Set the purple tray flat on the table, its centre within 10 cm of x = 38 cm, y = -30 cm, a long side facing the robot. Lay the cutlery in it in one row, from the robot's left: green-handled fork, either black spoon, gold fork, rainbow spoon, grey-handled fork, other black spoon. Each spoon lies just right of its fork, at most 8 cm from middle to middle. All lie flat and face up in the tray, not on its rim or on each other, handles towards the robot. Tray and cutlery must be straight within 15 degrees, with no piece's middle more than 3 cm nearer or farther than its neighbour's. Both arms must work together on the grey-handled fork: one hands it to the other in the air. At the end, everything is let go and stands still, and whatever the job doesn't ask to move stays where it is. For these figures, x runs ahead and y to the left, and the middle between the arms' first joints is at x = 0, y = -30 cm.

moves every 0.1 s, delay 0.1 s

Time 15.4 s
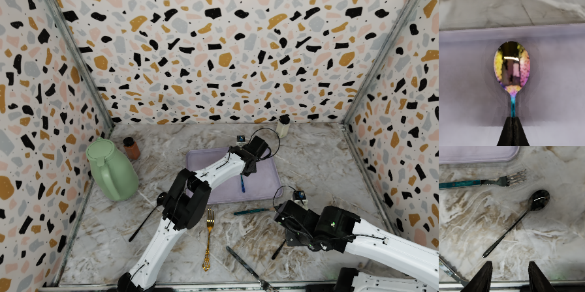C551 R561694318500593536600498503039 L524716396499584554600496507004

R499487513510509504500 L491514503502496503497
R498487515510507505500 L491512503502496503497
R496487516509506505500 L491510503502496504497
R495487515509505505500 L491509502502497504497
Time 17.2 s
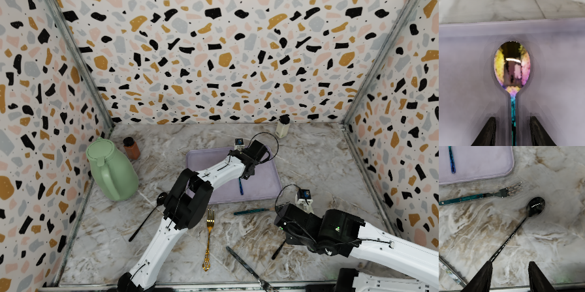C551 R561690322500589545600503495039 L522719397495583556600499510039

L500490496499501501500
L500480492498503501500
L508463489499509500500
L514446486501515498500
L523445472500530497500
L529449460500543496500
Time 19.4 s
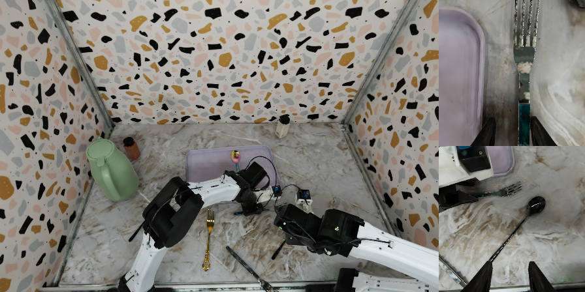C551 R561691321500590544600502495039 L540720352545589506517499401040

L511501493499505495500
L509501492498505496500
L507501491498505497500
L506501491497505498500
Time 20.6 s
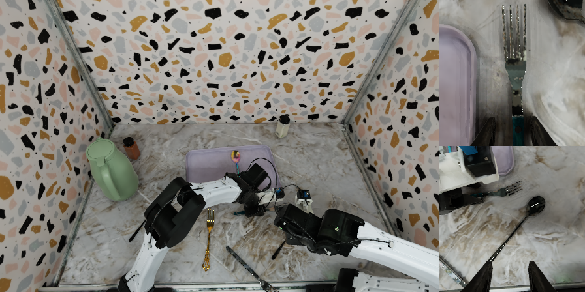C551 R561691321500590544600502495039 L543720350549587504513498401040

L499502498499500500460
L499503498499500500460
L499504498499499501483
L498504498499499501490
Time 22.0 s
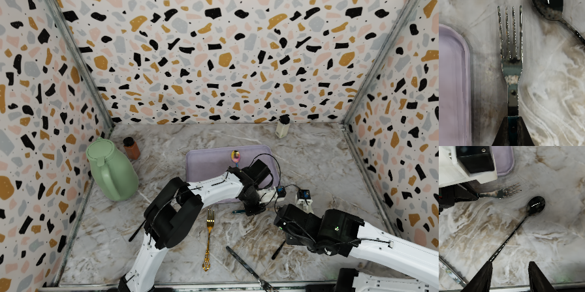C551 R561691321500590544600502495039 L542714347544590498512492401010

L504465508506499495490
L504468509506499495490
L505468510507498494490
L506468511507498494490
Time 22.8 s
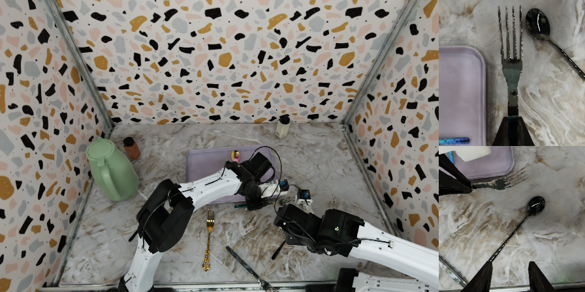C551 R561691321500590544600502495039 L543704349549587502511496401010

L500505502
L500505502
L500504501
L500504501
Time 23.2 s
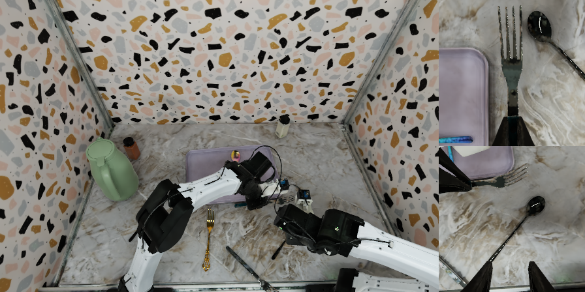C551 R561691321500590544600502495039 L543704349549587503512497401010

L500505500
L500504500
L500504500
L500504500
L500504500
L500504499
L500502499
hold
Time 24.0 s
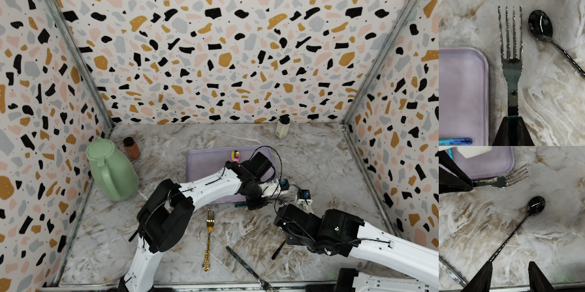C551 R561691321500590544600502495039 L544705349548587503512497401010

hold
L489500511500487499490
L479499523501475499490
R484502502501502502500 L458499532501462500490
R467504504503505504500 L442492539501454499490
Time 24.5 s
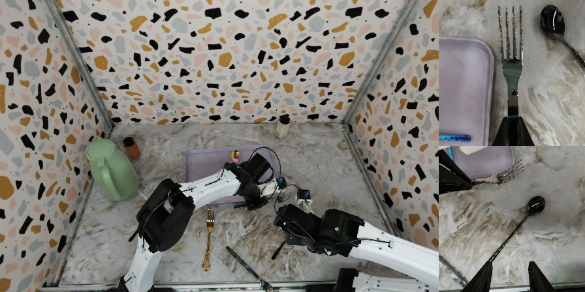C551 R561691321501590544600502494039 L539709353545589509528495404010

R443509505503504504500 L434484544503449498490
R426511506504503504500 L432482546504447498490
R417513506504503504500 L431486545504446499490
R414513506505503503500 L429491541503446500490
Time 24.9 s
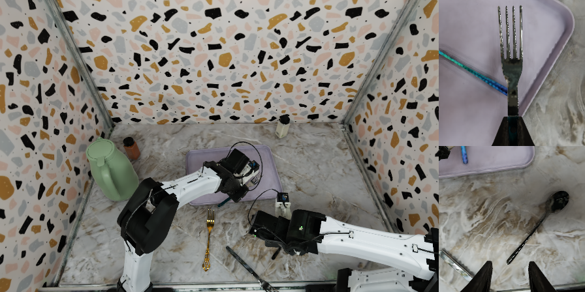C551 R541697321503591542600499494039 L518707366534589530572496430010

R414514506505503503500 L428493539503446500490
R416514505505502502500 L427492538503446500490
R415515506505502503500 L433490538505450499490
R413516506505501504500 L438490539505454499490
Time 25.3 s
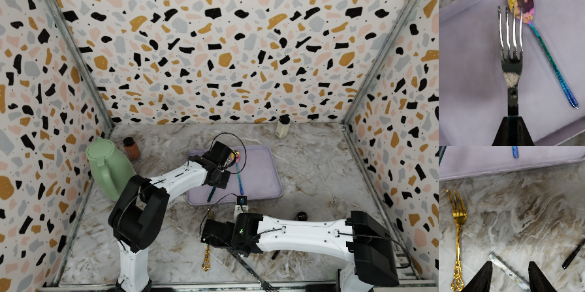C551 R507704323501590544600502494039 L495707380512588546598497481010

R430522506504501504500 L454498534505465499490
R450528506503500503500 L466510528504474500490
R481535506502501499500 L477528512501484502490
R495538507502501498500 L485536504499491503490
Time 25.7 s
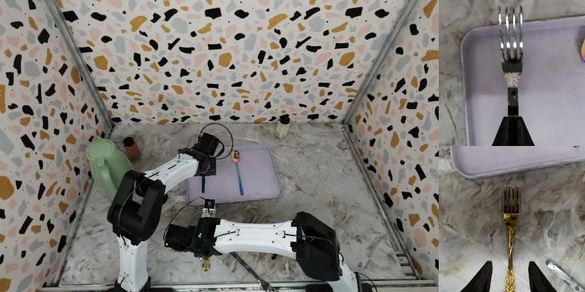C551 R492713324499589545600505494039 L486710388501587549600496506010

R500532506502500498500 L490530501500495503490
R503527505502500498500 L490525499500497503490
R503522505502500498500 L490519499500497503490
R504519505502500497500 L490515498500498503490
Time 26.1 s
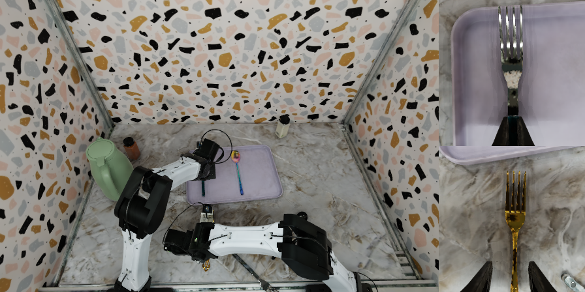C551 R492720324499589545600505493039 L486717388500588548600496508010

R505515504502500497500 L490512498500498503490
R505512504502500497500 L490509497500498503490
R506509503502500497500 L490507497500498503490
R505508503502500497500 L490506497500498503490
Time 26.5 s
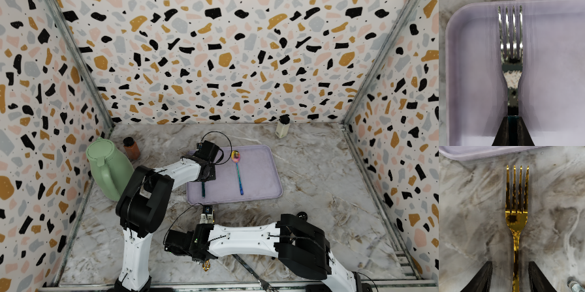C551 R492721325499589545600505493039 L486718389500587549600496508010

R506508503502500496500 L490506496499498503490
R506508503502500496500 L490506496499498503490
R506508502502500497500 L491505497499498503490
R504505502 L494503498
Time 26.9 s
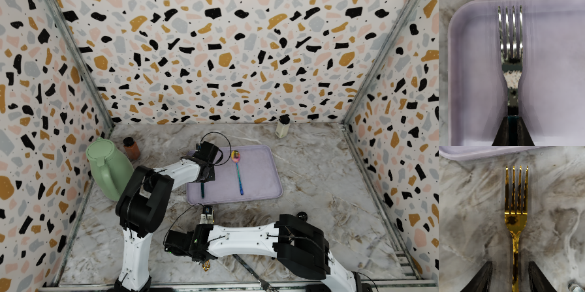C551 R493722325501589546600503493039 L484720388498588548600497509010

R502502501 L497501499
L499501498
hold
hold
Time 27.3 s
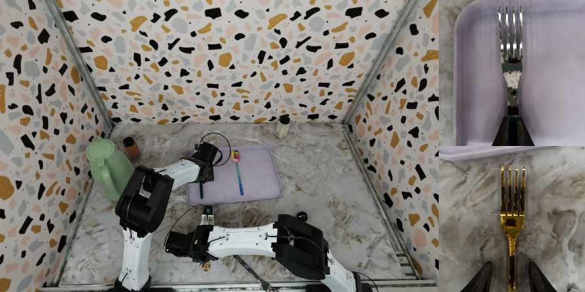C551 R493723326501588548600503493039 L483720388496587549600499510010

hold
R501503502 L500500499499500500530
R501504505 L500499499500500500530
R501504505499499499461 L500499499500501500523
R501504504499499499461
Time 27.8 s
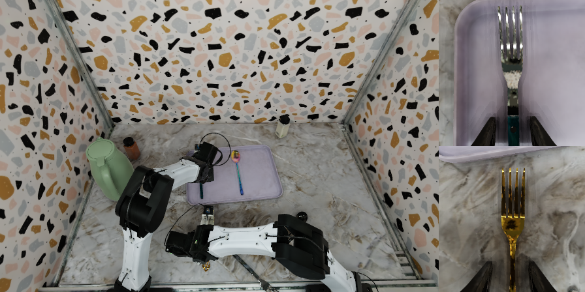C551 R493723327500588548600504493017 L483720388496587549599499510039

R502504501498499499483
R501504498498499499495
R501504498498499499495
R501504498498499499495
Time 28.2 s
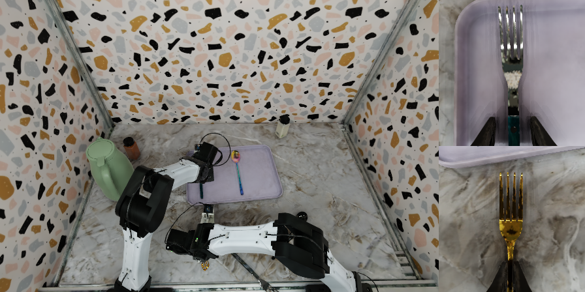C551 R493723327500587549600503493006 L483720388496587549599499510039

R501504498 L500490494498501501500
R501504499 L500480488496502501500
R501504498 L500463487499506500500
R501504498 L503447489503511498500
R505496497498500497495 L488450474505518497500
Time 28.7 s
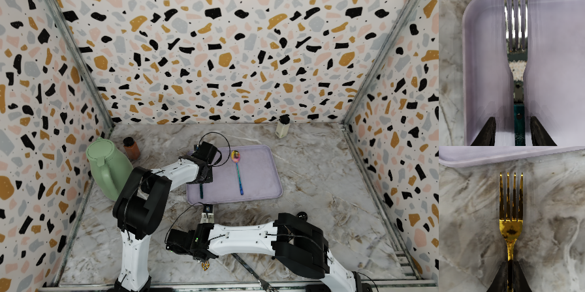C551 R493723327500587548600503494006 L482714385497588547600500507039

R510488496497501495495 L470464455504522498500
R508472497497501496495 L452483437501526500500
R505457498498500498495 L449489435501529499500
R497450500500500502495 L453489437503533497500
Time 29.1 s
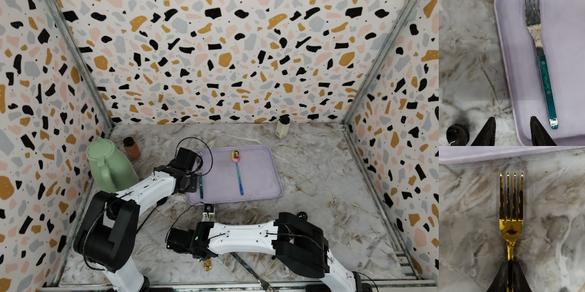C551 R496721327506589544600497493006 L462707362506589546599500487039

R490447502503500505495 L457487438505535495500
R490453502504500506495 L459486441506534495500
R492460502504500506495 L461488441506533495500
R495466501504500506495 L465489448506529496500
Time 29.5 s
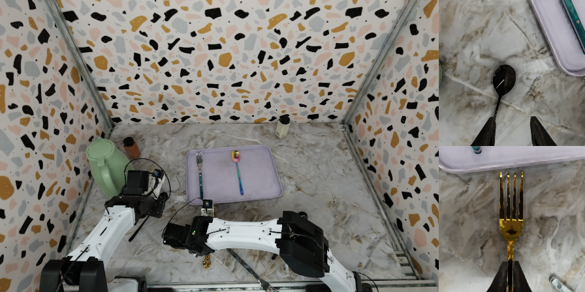C551 R495716327507590544600496493006 L441704343517586548595498469039

R494467501504500506495 L468491454506525496500
R493467502504500507495 L478492466505520496500
R493467502504500507495 L483492475504515496500
R492470502504500507495 L498491488505513496500
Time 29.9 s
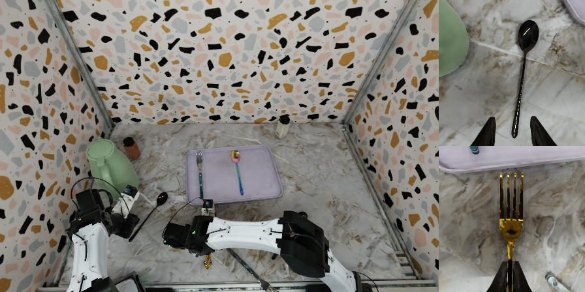C551 R495712327505590544600498493006 L428704331522586547592497462039

R493477502504500506495 L506489498505511496500
R497489502503500502495 L509487504506509497500
L508487506505506497500
R501504501 L506487507505505497500
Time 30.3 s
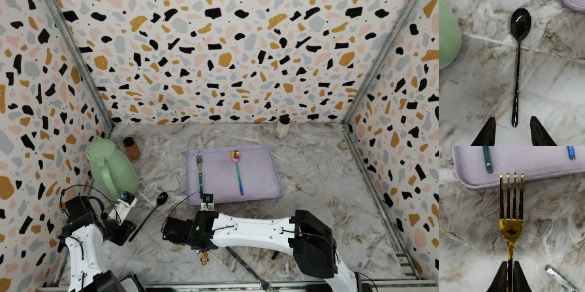C551 R493707327501589546600503493006 L429704329525585546590497456039

R500504501 L505487507505504497500
R499504501 L504489506504503497500
R499504500 L504494503502501498500
R499505500 L502498501
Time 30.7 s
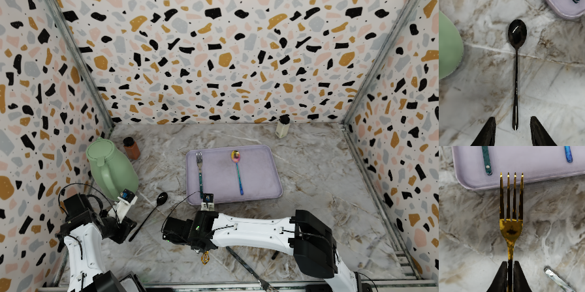C551 R493706328501588547600503493006 L430701331529583548588497453039

R500506499
R500506499
R500505499
R500504499
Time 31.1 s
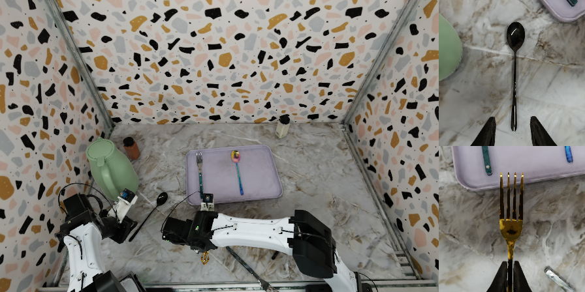C551 R494707328502588547600502493006 L430701331529583548588496453039

hold
hold
hold
R499500514500495501495 L498503512505500501500
R498499529500491501495 L497507523510501502500
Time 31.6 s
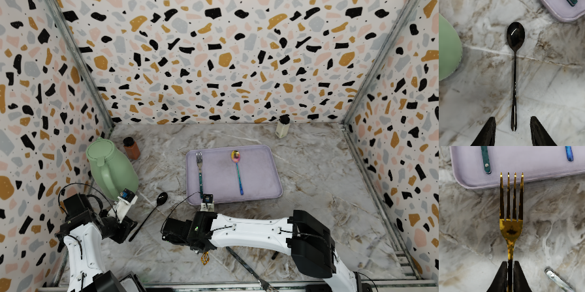C551 R493708328502588547600502494006 L430701331529582549589497454039

R506499552499488500495 L504522528511502500500
R515498571499489500495 L512537526509504497500
R522497582498489500495 L515539521506503496500
R521494582498487500495 L512533519505502498500
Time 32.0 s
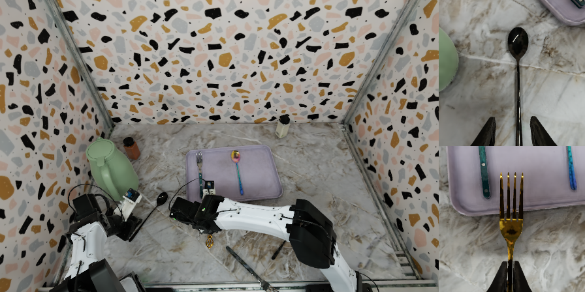C551 R498709348502589546600499498006 L433711337533579551587496450039

R517493580498486501495 L507522518506500500500
R512493579498485502495 L505517515505500500500
R507495581500487504495 L504516510
R507498582501488505495 L505516505501500500500
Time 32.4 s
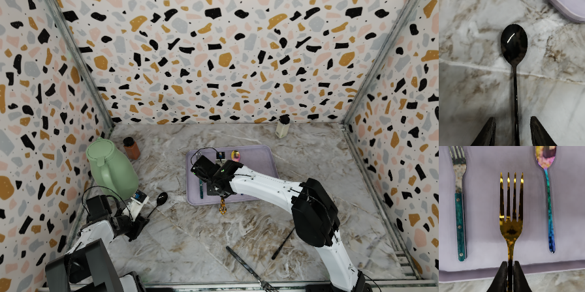C551 R506707375499589546600499504006 L435717341534577553586497449039

R503505567502490505495 L505512501
R498511553503492505495 L502508500
R495523528501492504495 L501505499
R492532512500493503495 L501506497
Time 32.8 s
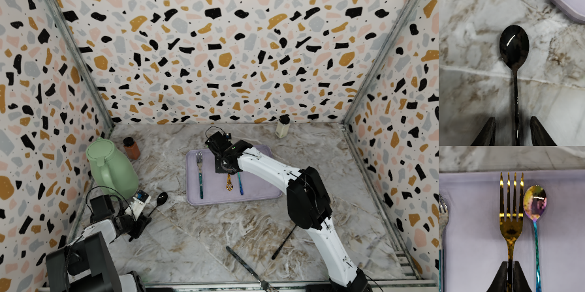C551 R511712394496588547600500507006 L436719342535577554586497449039

R491528504499494503495 L501507496
R493525503499496503495 L502507496
R493519503500496503495 L501506496
R495516502500497503495 L500503498
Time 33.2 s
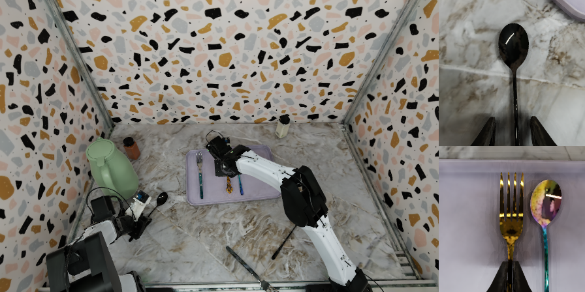C551 R511719394496589545600500509006 L437720341535577553586496449039

R495511502500497503495 L499502499
R495508503500497503495
R495506502500497503495
R496505502499497503495
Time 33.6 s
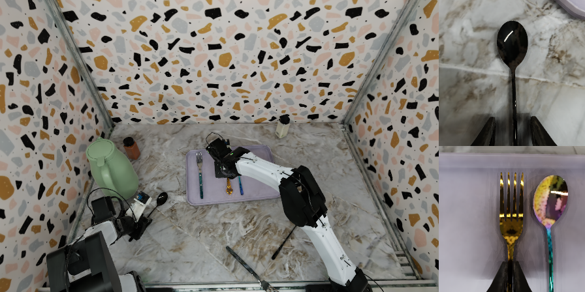C551 R510720394496589546600500509006 L436720341535577553586497449039

R496505501499497503495
R496505501499497503495
R496505500499497502495
R497503500
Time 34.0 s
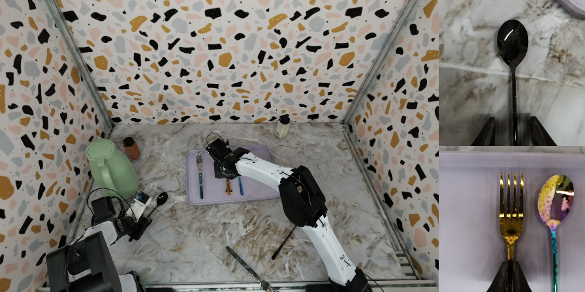C551 R509722394493589545599502511006 L436720341534577553586497449039

R498501501
hold
hold
hold
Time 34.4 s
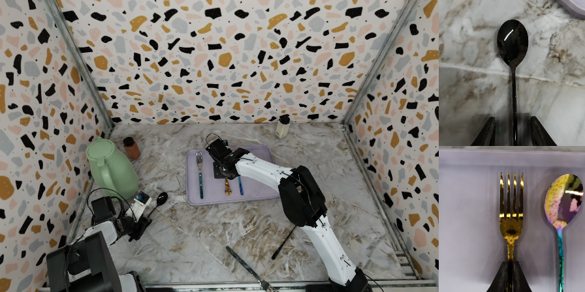C551 R508722394492589545599503513006 L436720341534577553586497449039

hold
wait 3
R501500500500501500535 L500502500500500500460
R501499500500501500535 L500504500500500500460
R501499500500501500524 L500504500500500499483
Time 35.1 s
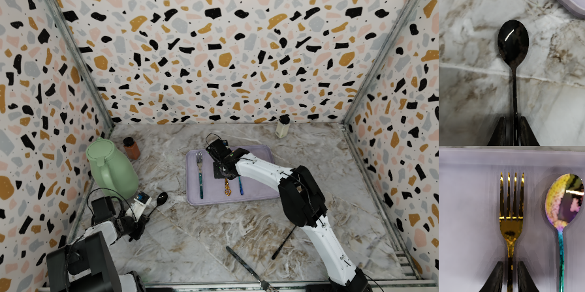C551 R508722394492589545599503513039 L436720342534577554586498449005

L501504499
R504491496499501499500 L501503498
R506483492498502498500 L501504498
R507466490500505500500 L504499492495501498496
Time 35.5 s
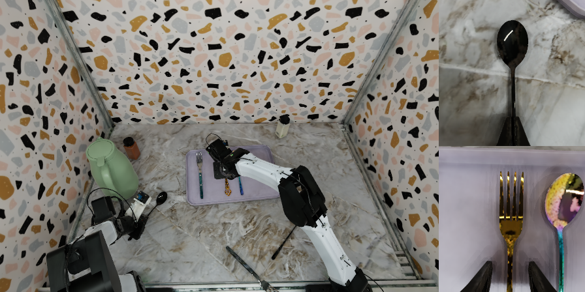C551 R509722394493590544599502513039 L436720342534577554586498449005

R506450491504508503500 L507494485492501496496
R519446476505514504500 L506477488494500497496
R531447464506519505500 L503460494497500499496
R545459446505524503500 L498453504502500501496
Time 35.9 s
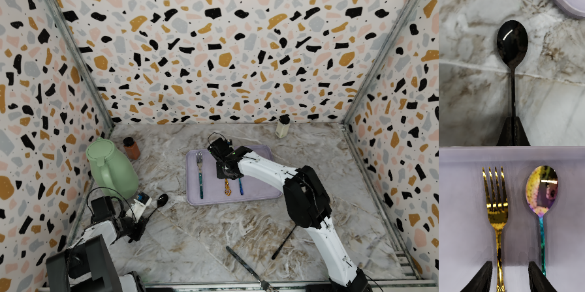C551 R516715387498590543600501502039 L437716339536579550586493450005

R549470440505526503500 L496455509504501502496
R553479437504528502500 L499473504
R555483438505529503500 L501485500
R555482439505530503500 L501490500
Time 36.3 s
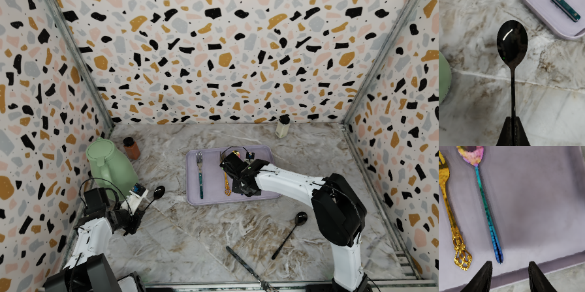C551 R534712366510590542598499478039 L436708341535578552586495450005

R557483437505531502500 L500489503
R557484437505530501500 L499488505503501501496
R558486436505529500500 L498488506504501501496
R553490442505526501500 L498489506504500501496
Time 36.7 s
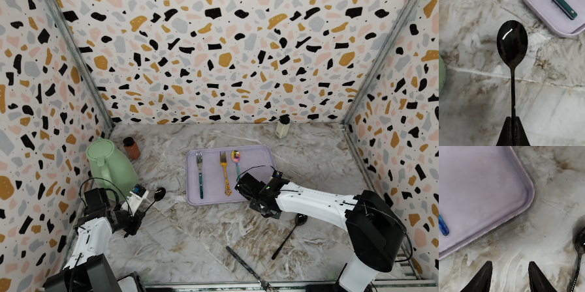C551 R552710345520590539588501453039 L436707340535579551586494450005

R546492450506522502500 L499492504503500501496
R534503467505516502500 L500496502
R525512479505512502500 L501498501
R519522490503508500500
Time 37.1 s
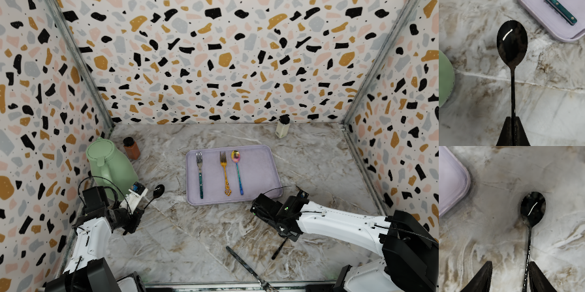C551 R564712332525589537579504438039 L436705341534578553586497449005

R515527497503505499500
R509521502503503499500
R505517505503502499500
R505510505503501499500
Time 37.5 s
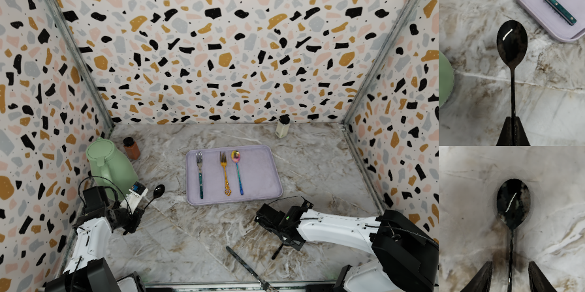C551 R568721330527589536577502436039 L436705341534578553586497449005

R506507504502501498500
R506503502
R506501501
R506501500
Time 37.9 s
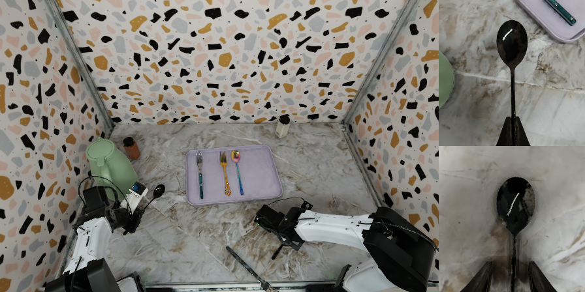C551 R568723331527589537576504436039 L436705341534578553586497449005

R505501499
R505501498
R505501498
R505501498
R505501498
R504501498
